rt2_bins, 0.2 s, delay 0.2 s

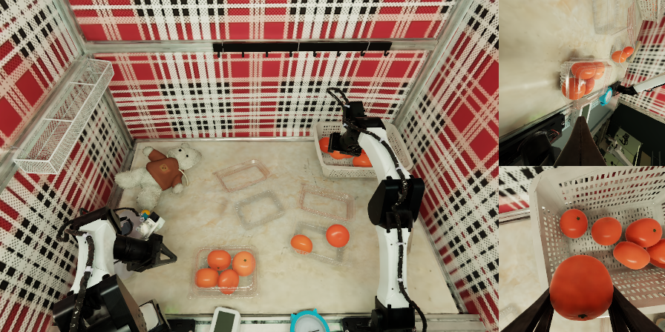R 570 -288 142, 45 -4 -89, -18 -98 -4, 65. L 158 267 154, 7 -69 -72, 8 -71 69, 0. Camera -120 55 890, 64 0 -77, -1 -100 0

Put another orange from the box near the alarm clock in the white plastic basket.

0 126 122 115 126 134 132 145 128 128 128 128 128 128 255
